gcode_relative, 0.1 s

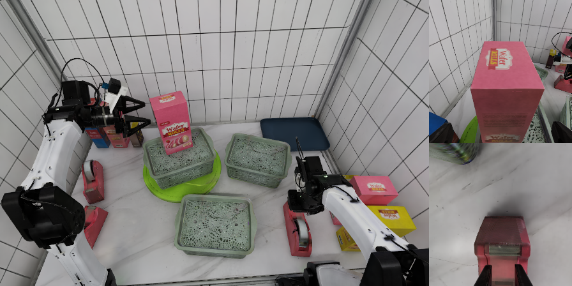R 235 -307 84, 24 -2 -97, -10 -99 -1, 22. L 451 188 356, 31 -92 -23, -95 -33 2, 91. Camera -94 -15 818, 66 -2 -75, -6 -100 -2

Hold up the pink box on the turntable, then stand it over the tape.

T1 G91 G1 X0.0 Y0.0 Z3.5 A0.0 B0.0 C0.0 S15.8
T2 G91 G1 X2.0 Y-7.2 Z0.6 A0.0 B0.0 C0.0 S92.2
